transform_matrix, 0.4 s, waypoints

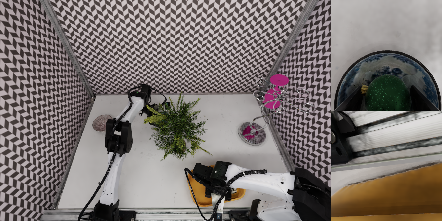R 95 -159 33, -3 -16 -99, 17 97 -17, 55. L 501 103 48, 6 -52 -85, -99 -14 2, 67. Camera -95 52 881, 62 2 -78, 0 -100 -2
right matrix: -0.985 0.173 -0.028 0.095 0.175 0.971 -0.163 -0.159 -0.001 -0.165 -0.986 0.033; gripper: 0.055
left matrix: 0.131 -0.989 0.062 0.501 -0.842 -0.144 -0.519 0.103 0.523 0.016 -0.852 0.048; gripper: 0.067

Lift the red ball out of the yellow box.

right matrix: -0.984 0.176 -0.031 0.095 0.178 0.968 -0.177 -0.159 -0.001 -0.179 -0.984 0.093; gripper: 0.045
left matrix: 0.130 -0.990 0.061 0.491 -0.844 -0.143 -0.518 0.133 0.521 0.016 -0.853 0.088
